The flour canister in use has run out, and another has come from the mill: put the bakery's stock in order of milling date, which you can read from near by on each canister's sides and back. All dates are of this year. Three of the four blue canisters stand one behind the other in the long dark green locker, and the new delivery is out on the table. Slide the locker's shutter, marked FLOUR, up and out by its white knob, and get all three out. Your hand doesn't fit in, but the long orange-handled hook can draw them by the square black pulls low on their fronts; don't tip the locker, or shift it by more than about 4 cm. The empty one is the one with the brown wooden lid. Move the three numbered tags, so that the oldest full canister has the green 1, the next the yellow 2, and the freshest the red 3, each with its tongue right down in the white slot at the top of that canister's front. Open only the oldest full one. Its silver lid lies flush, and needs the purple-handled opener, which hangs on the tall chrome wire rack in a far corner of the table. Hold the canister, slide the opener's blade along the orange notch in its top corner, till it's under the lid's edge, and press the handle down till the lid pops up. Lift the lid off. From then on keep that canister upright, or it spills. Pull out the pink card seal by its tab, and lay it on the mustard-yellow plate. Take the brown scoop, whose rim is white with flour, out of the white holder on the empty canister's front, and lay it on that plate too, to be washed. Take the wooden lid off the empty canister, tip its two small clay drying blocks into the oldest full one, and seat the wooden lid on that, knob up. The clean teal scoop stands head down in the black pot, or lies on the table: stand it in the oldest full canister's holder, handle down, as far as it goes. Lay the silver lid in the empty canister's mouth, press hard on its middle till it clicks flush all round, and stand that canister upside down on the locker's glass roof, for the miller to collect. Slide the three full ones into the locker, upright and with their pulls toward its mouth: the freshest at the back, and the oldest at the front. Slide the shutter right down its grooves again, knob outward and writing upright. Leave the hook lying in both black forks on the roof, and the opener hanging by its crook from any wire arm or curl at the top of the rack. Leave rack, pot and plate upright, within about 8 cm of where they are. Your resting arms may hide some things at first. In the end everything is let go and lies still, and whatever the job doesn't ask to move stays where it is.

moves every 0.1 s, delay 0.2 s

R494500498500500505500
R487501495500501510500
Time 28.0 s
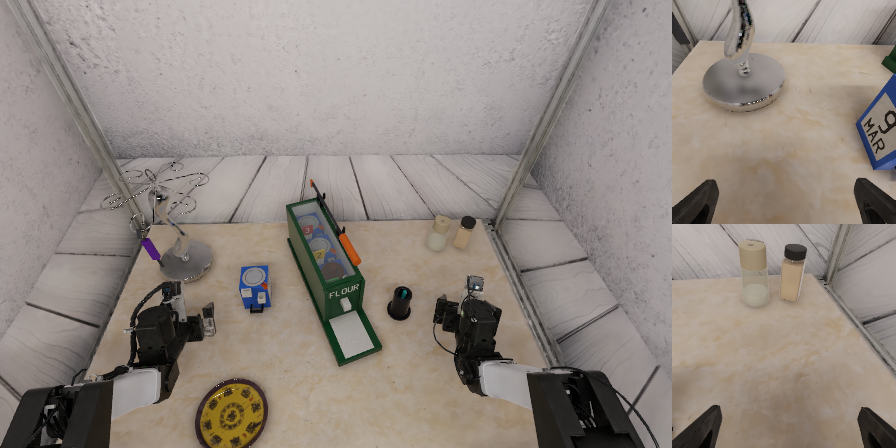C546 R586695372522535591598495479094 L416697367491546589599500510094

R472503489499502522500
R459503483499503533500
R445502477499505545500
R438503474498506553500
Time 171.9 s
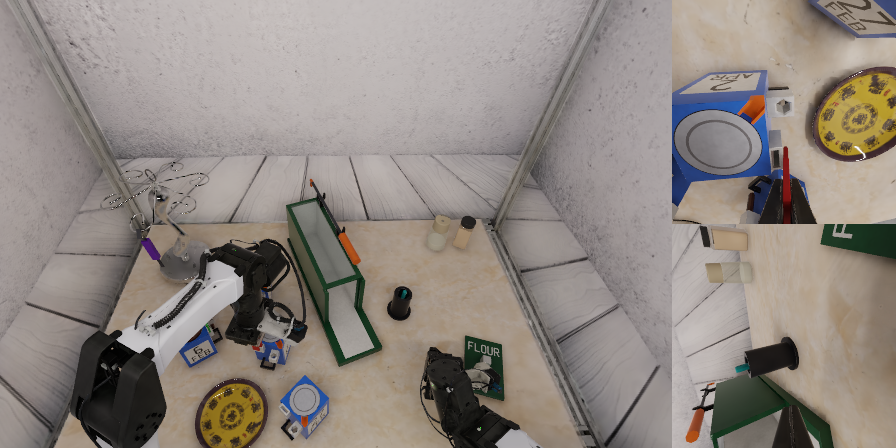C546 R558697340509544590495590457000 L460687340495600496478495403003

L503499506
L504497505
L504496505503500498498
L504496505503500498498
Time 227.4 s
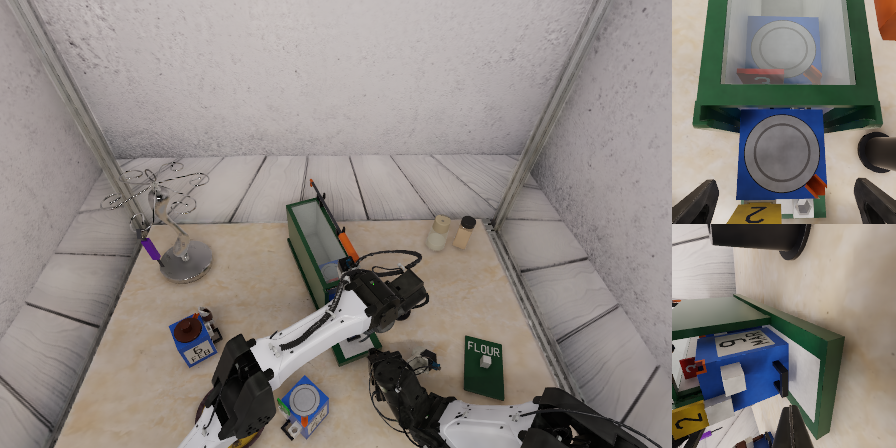C546 R520703343472545585515589458000 L515682359477580556592499539094

R483499534503498503500 L444464477505502492500
R484498530502498502500 L427465488510504495460
R484498528 L424465503515506497460
R485496528501498501500 L422471513521508503475
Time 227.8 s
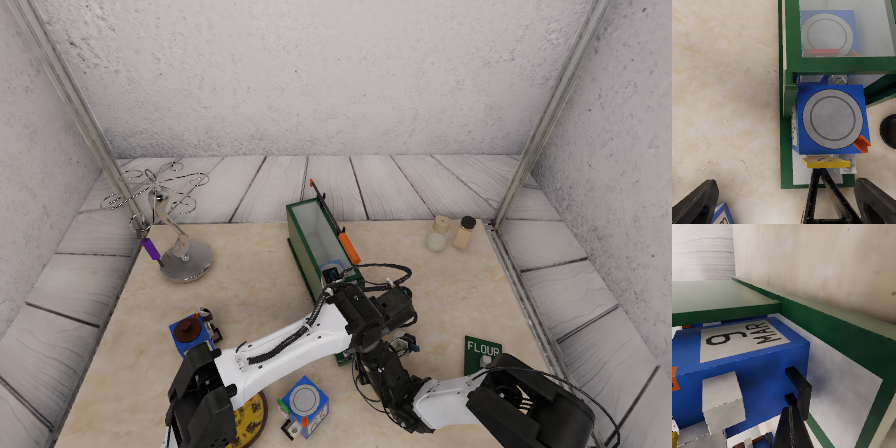C546 R514706352470544585515590459000 L498675348477579557592499538076

R486496528 L422476517524509507500
R486496529 L424474520527511509500
R486495530 L426470522528513509500
R487496530500499501500 L429467523530515509500
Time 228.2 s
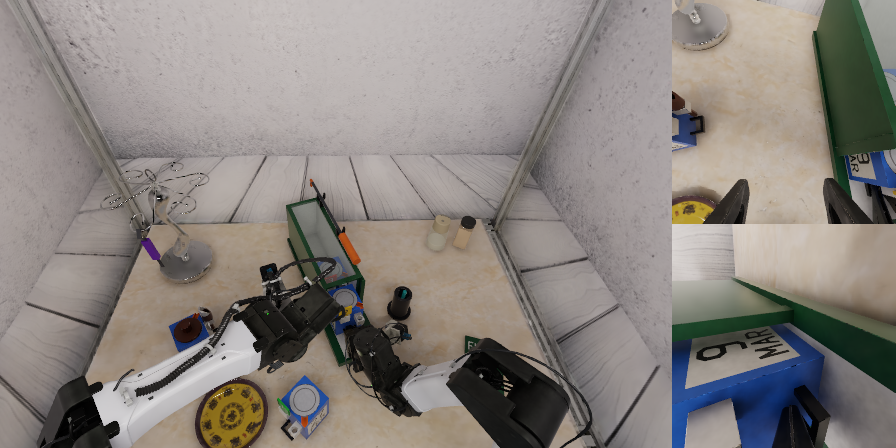C546 R511707359470544584516590459000 L468669350475566571594498535051

R487496530 L433466524532517510500
R488496529 L440468524533521511500
R488497528 L447468525534525512500
R490496525 L453468526537528513500
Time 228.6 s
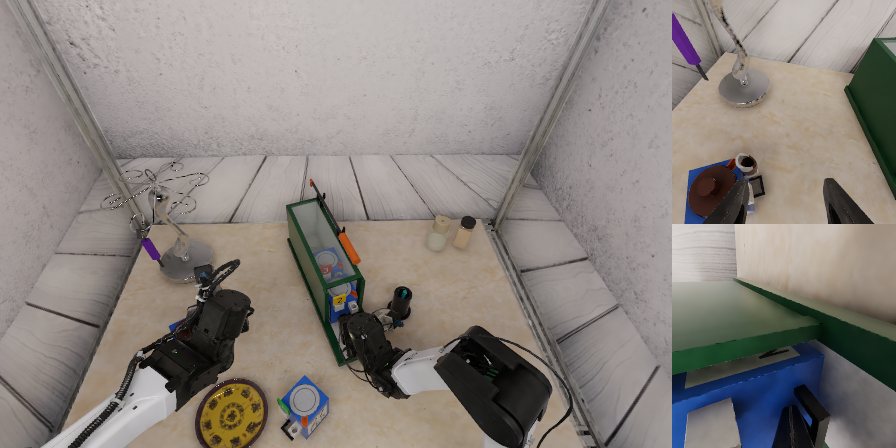C546 R508707367470545584516589458000 L436665354471543586595501532051

R491496523 L458466525539530513500
R493496519 L470460520541531515500
R493496517 L481453516542532517500
R494495514 L485480512525521507500
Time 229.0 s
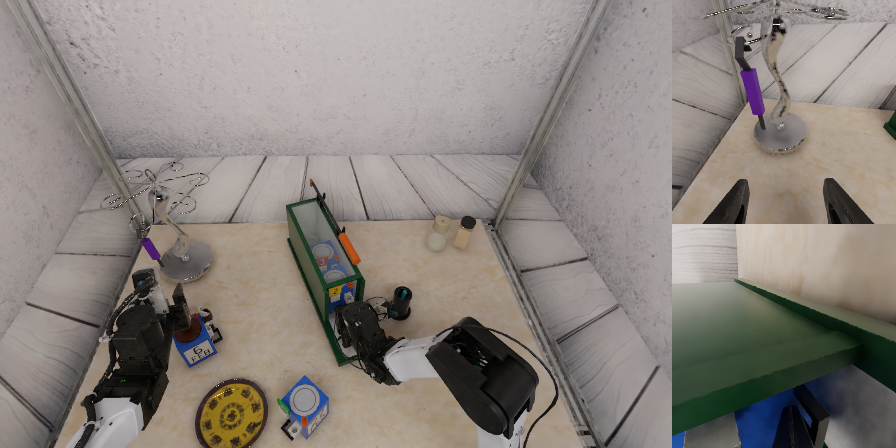C546 R505707373470545584516589458000 L407665360473518595596504526051

R495495512501500501500 L481511507507509498500
R496495510 L496513501501506496500
R497495509 L507508499501507496500
R497495509 L514497498503508498500
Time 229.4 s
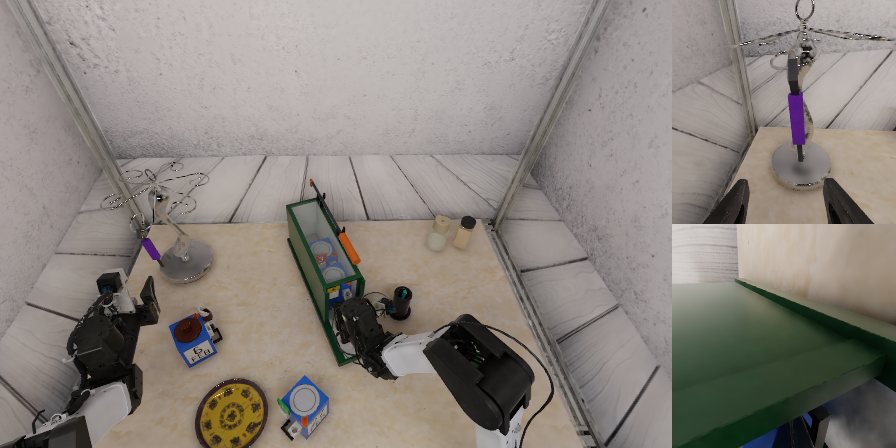C546 R505707374470546584516589457000 L394668364478508597597504522051

R497495509 L516493498504508499500
R497495508 L515494497504507499500
R498496505 L515495497504507499500
R499497502 L514496497503507499500
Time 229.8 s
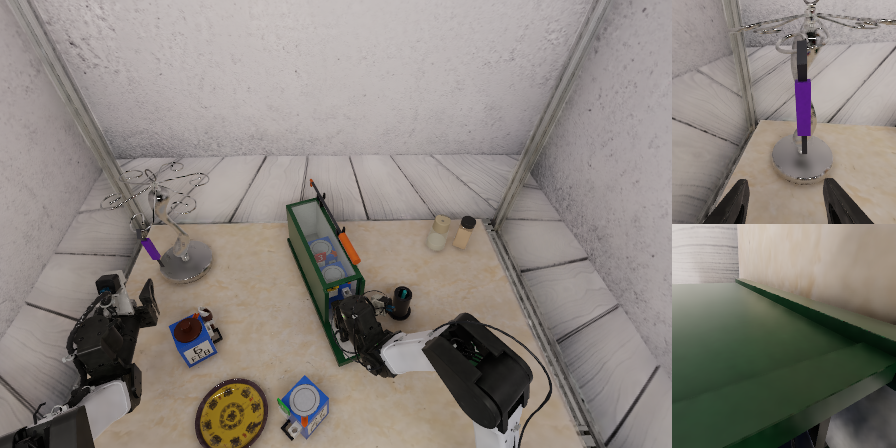C546 R504706376470545584516589458000 L394669364478508597598503521051

R499497501 L511496498502505500500
R499497501 L507495499502503500500
R499497501 L504496499
R499497501
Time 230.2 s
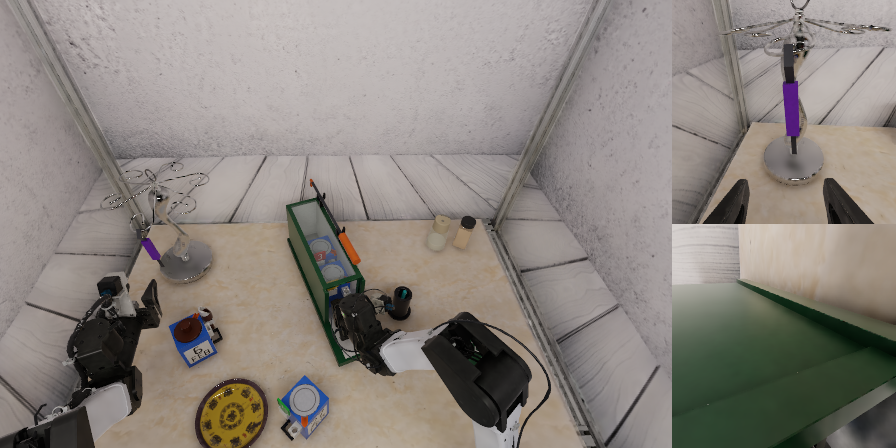C546 R504706376470545584516589458000 L397668364483505598599502517051

R499497501
R499497501
R499497501
R499497501
R499497501
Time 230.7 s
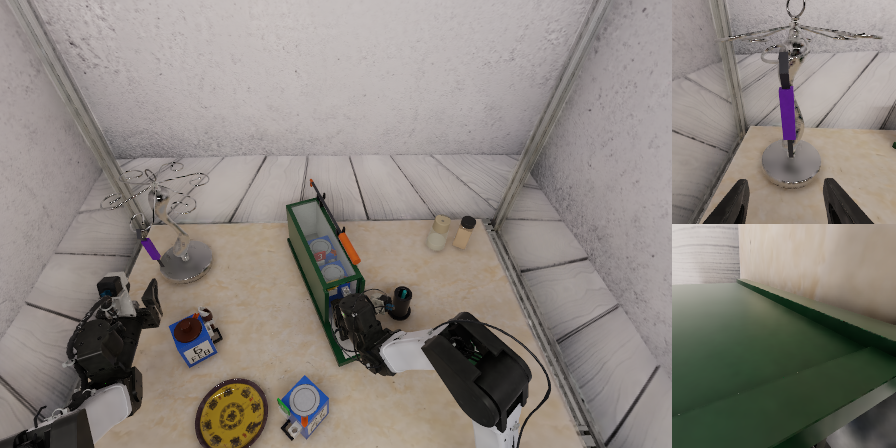C546 R504706376470545584516589458000 L397667364484504599599502516051

R499497501
R499497501
R499497501
R499497501
R499497501
R500498501
R500498501
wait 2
R503497493501501501500 L499500505500501500486
R506495485 L499500510500502499486
R514491466501502501500 L499498521501503498492
R522488448501503501500 L499494531503504497500
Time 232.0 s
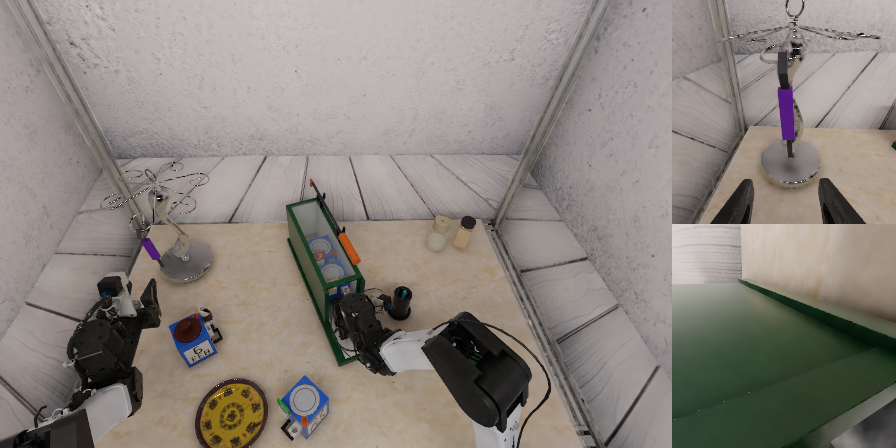C546 R504705376469543585515590459000 L397668364484505599599502516037

R523494436497492488500 L499490538504506496500
R518502434493482475500 L500487540505506496500
R512512442490467460500 L499489535505505497500
R507525444486456448500 L500491529504504498500
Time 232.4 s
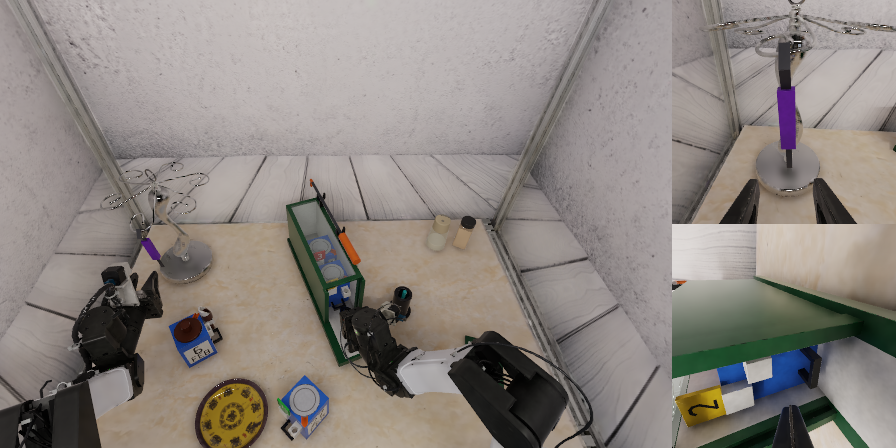C546 R510696363466539586518592465000 L396669373487506599599498513037

R504530448488450446540 L500494523503503499500
R501526452491448449540 L500494522502503499500
R499518455498445459540 L500494522502502500500
R496512457502443467540 L500496522
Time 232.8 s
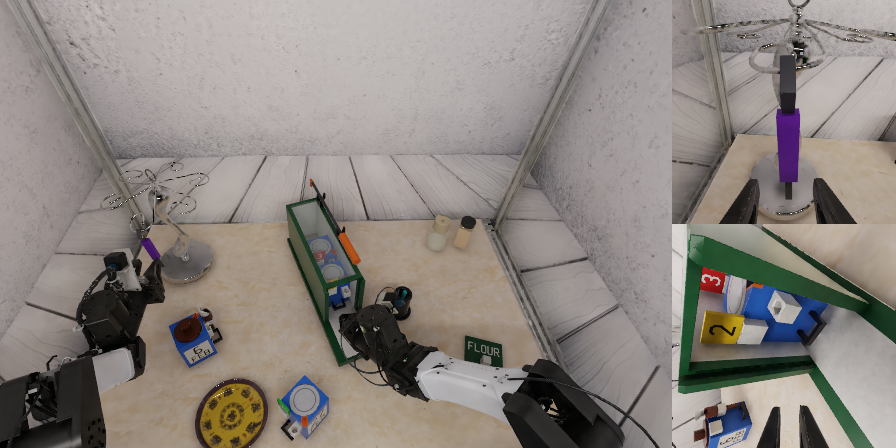C546 R509693354454554570564575484038 L395668380489504599599496511037

R493510457506440477540 L500499519
R489508456509437484529 L500501516
R490508454509436489512 L499501512
R491509451508436491505 L498500509
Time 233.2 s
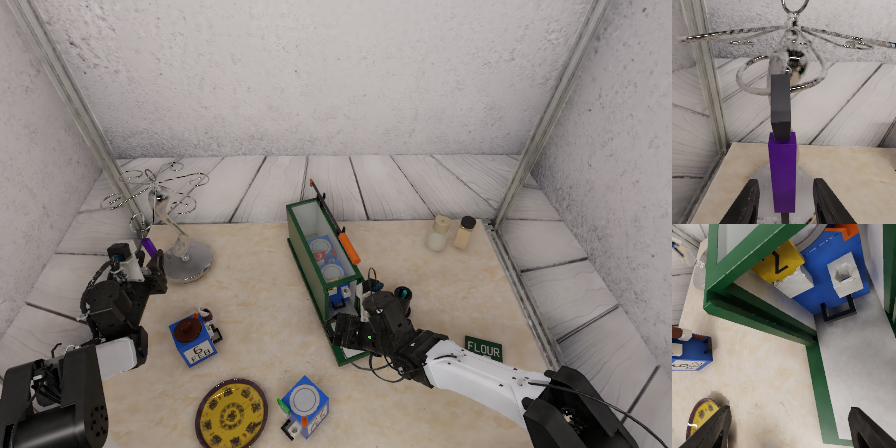C546 R509691349437560549577556531089 L396667385491503600599496509037

R493511450506437492500 L497501507
R496518447503437491500 L497501507
R500521444501438489500 L497501507
R504520441500439489500 L497501507
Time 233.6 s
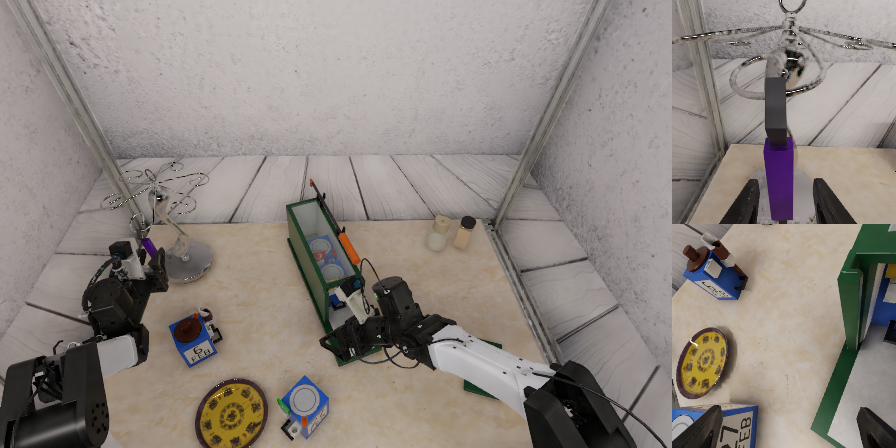C546 R506689346422559519549541577093 L396666386491503600600496509037

R507517440499439489500 L497501505
R511516439498440489500 L498502503
R510513439498440494500
R509510438498440498500
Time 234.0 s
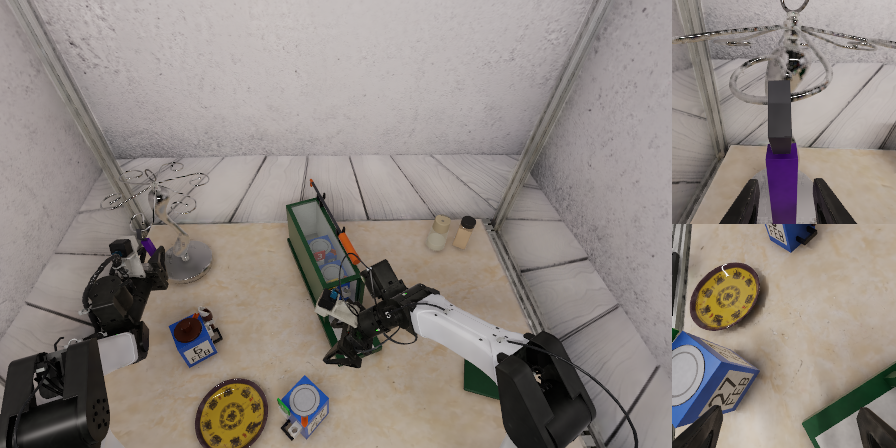C546 R503690343427567486503523597093 L396666387491503600600496509037

R504506439499443509500
R499501442499445518500
R500496443496452525500
R499491446494457529500
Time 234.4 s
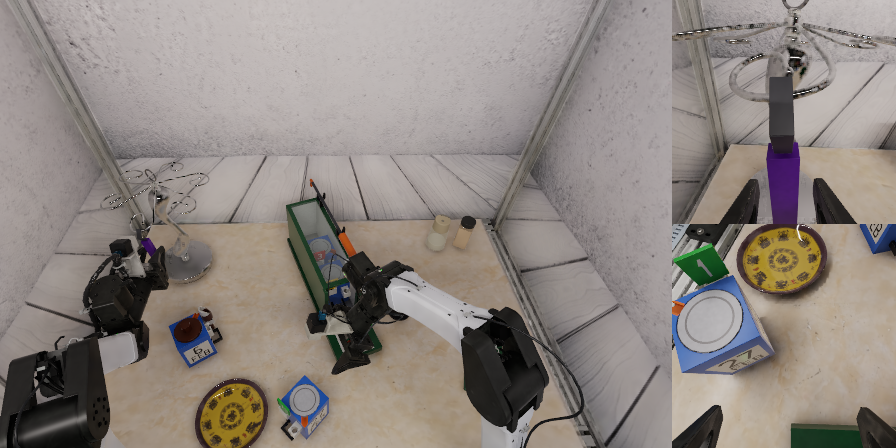C546 R500692338440569460450506586093 L396667387491503600600496509037

R500496456489474517500
R501502468485489504500
R503502473483497496500
R505500474482499494500
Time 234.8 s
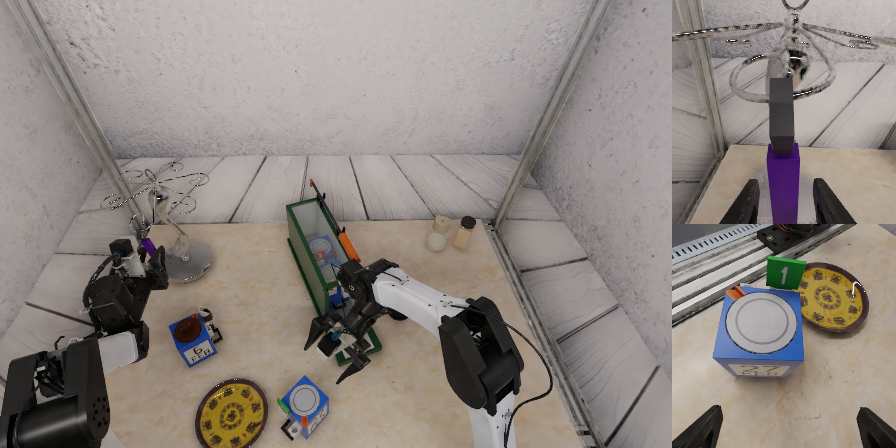C546 R497693333441560445425486565093 L395667387491503600600496509037

R506499473482500494500
R507498471482500494500
R507498471481500493500
R507499471481500493500
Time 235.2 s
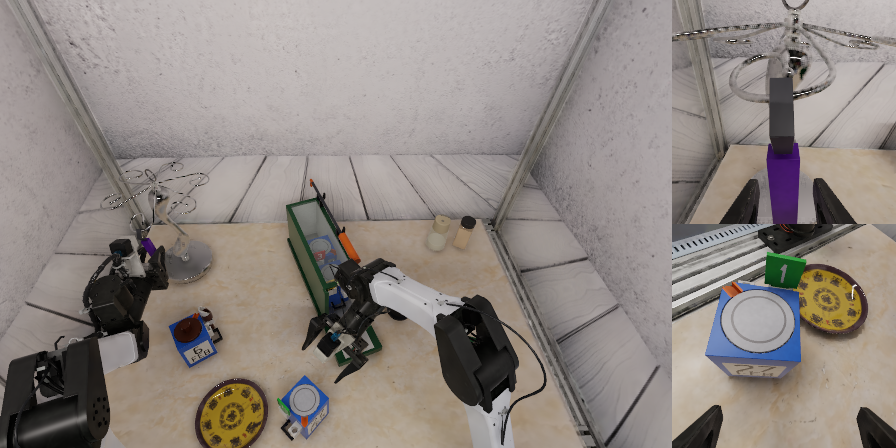C546 R496693334441560445425486565093 L395667387491503600600496509037

R508499472482500493500
R508499477485500493500
R509498482488501494500
R508499486491501495500
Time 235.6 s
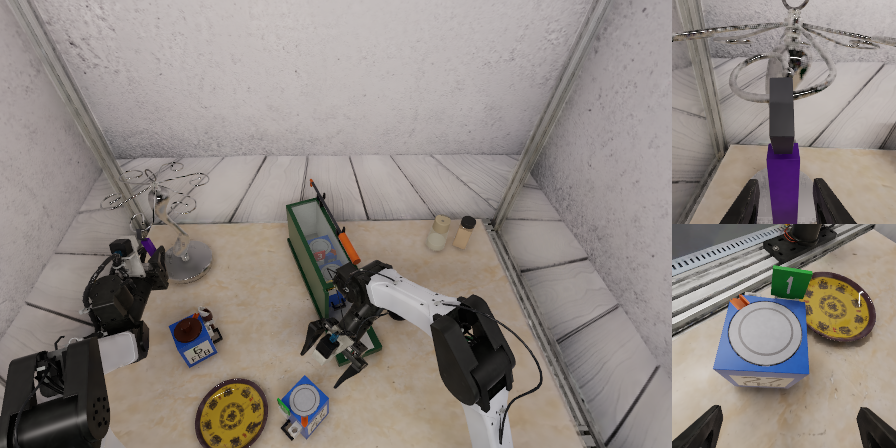C546 R496693330443556440424492565093 L395667387491503600600496509037

R507500490493501495500
R505499494496500497500
R502498498
hold
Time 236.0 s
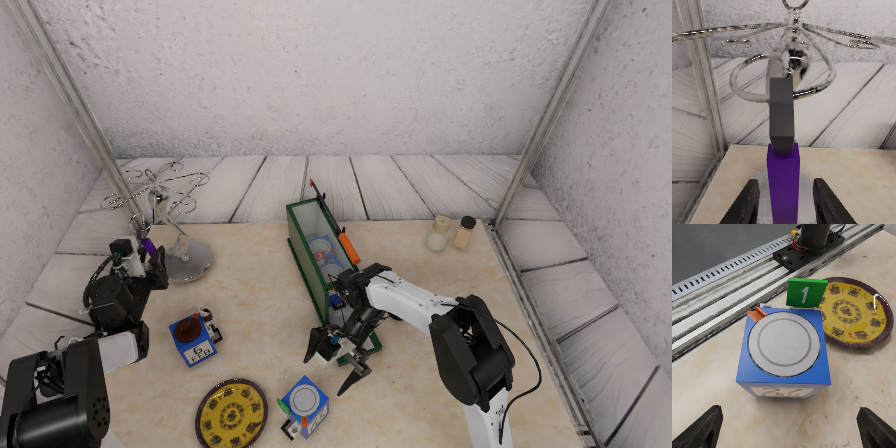C546 R498694327445554436424500565093 L395667387491503600600496509037

hold
R499500502
R499500503
R499500503
